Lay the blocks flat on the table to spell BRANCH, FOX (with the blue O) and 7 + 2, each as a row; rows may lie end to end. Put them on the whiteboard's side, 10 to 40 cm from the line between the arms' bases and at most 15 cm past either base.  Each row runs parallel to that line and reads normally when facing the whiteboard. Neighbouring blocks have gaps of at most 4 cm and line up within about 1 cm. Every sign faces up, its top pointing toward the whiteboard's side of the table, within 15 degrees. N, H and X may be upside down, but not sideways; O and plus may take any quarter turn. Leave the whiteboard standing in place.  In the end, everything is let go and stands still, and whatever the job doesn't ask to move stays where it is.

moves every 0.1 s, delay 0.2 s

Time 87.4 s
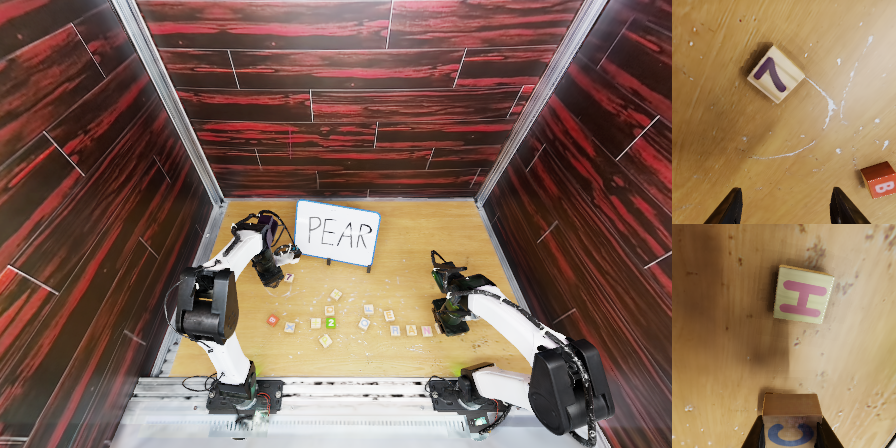C551 R580715320500600497517497401029 L447709357499600500554500416052

R504510502502512501490
R500510503502507501490
R499511502502504501490
R499510502502503501490
R499509502502503501490
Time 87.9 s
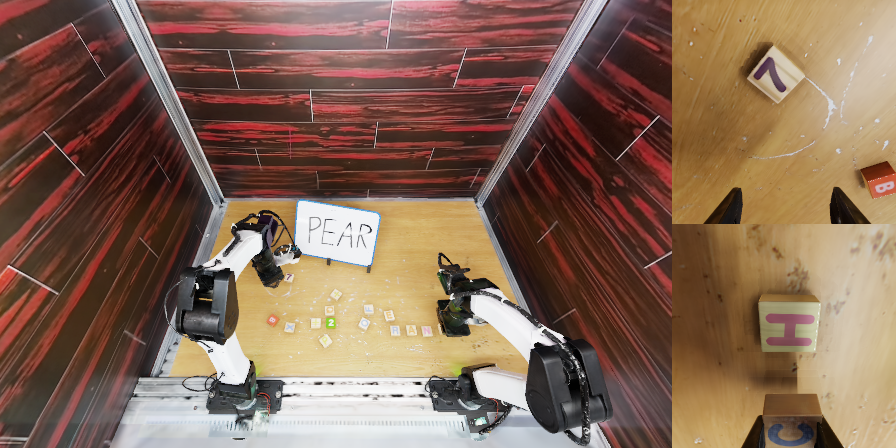C551 R583718321500600498503498400029 L447709357499600500554500416052

R499509502501503501490
R499510502501503501490
R499508502501503501490
R499504501502503501490
R499501502502503501490
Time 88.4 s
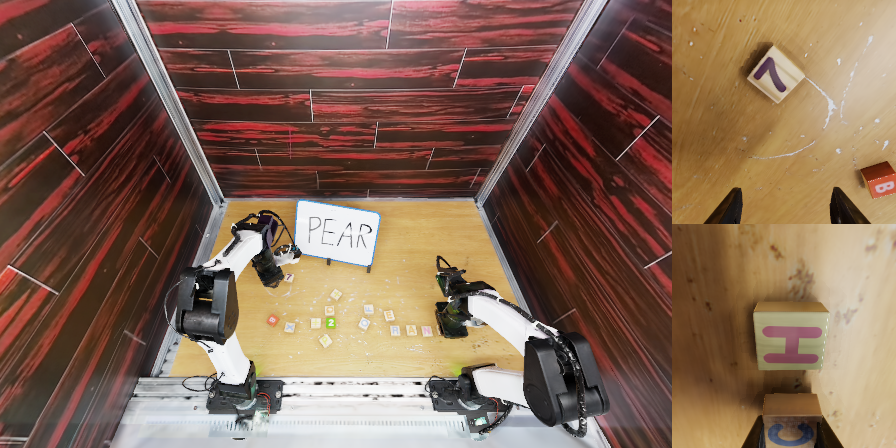C551 R583723321500600498503498400029 L447709357499600500554500416052

R499500501501503501490
hold
hold
hold
R499500499501501501514
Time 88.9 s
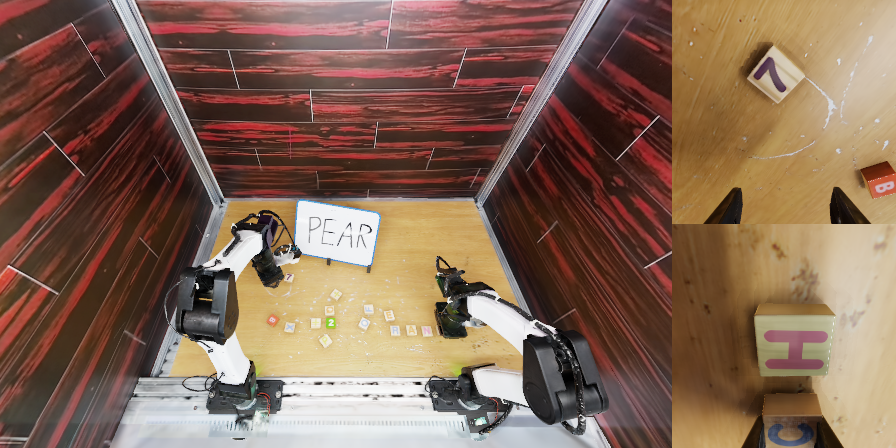C551 R583723321500600499502499400029 L447709357499600500554500416052

R499500499501501501513
R500500500501500500511
R500499501
hold
hold
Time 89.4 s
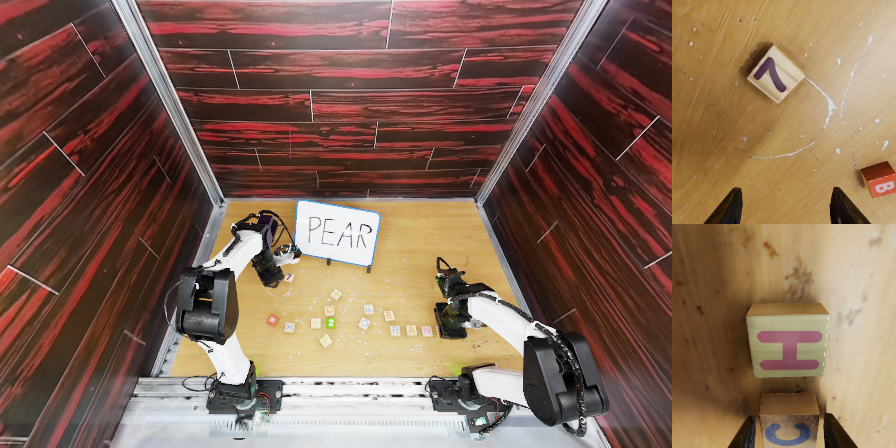C551 R583723321499600499500499400041 L447709357499600500554500416052

R500484500500496500500 L511500495500497500500
R500470500500492500500 L523499491500493500500
R502467503500488500511 L535499486500491500500
R505472504499484500511 L541498482500490500500
R507483500496482499507 L540496482501489500500
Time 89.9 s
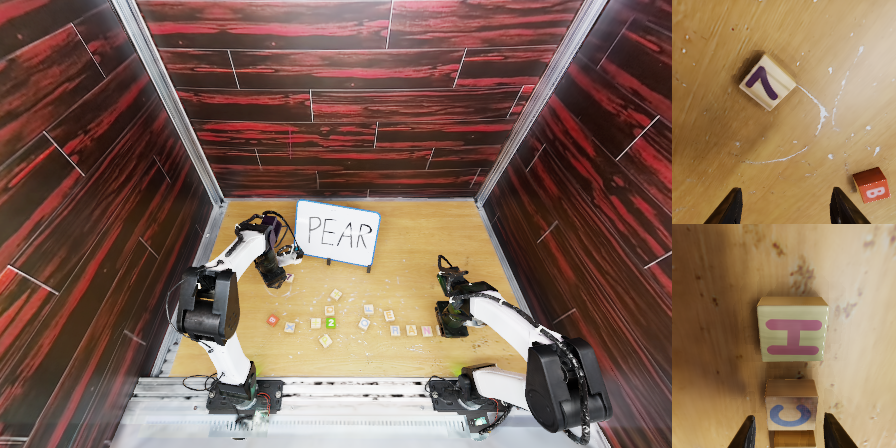C551 R583719322499600502502502400043 L451709356499600499556500417052

R510484502495481499500 L539496482502488500500
R512482508496480499500 L539496482502487500500
R514480513497479499500 L539497482501487500500
R514480514497478499500 L539497484502486500500
R514479513497478499500 L539498484502486499500
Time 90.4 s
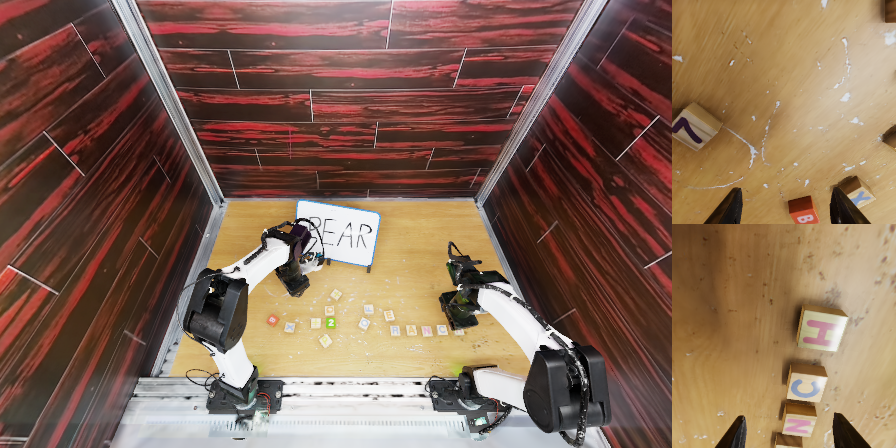C551 R586711326499600502519502402051 L468709349499600498562499421052

R515479513497478500500 L540499485502486499500
R515480512497478500500 L541500486502487499500
R514482511497477500500 L542501488501487499500
R512483511497477500500 L543502489501487499500
R507488507497482500500 L544502490501487499500
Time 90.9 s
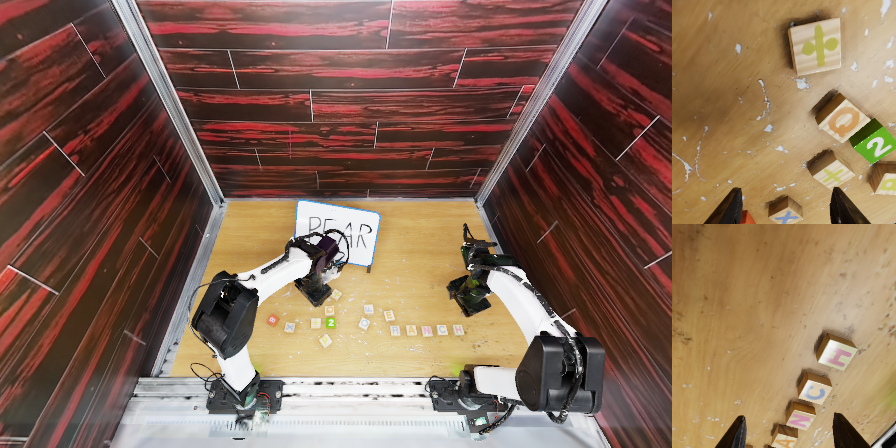C551 R593703333499600502538502408051 L484709340499600499569500428052

R503493503497488500500 L544501488501487499500
R500498499497492500500 L545501488501487499500
R500499499497495500500 L544501487501487500500
R500499501498496500500 L542502486500487500500
R500499501498497500500 L537502487500488500500
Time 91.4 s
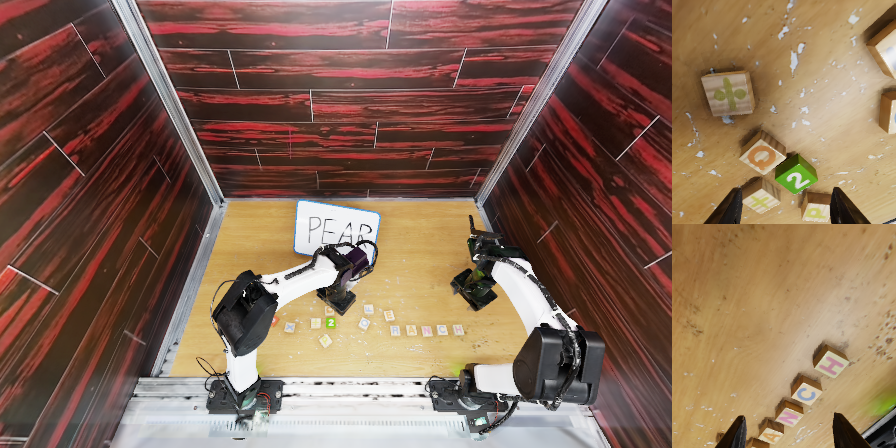C551 R595699335499600501551501414051 L502710335499600500576500435052

R500498502 L527502490500489501500
R500498501 L521503492500490501500
L518504493500492501500
L516505493500493501500
L514505494500494501500
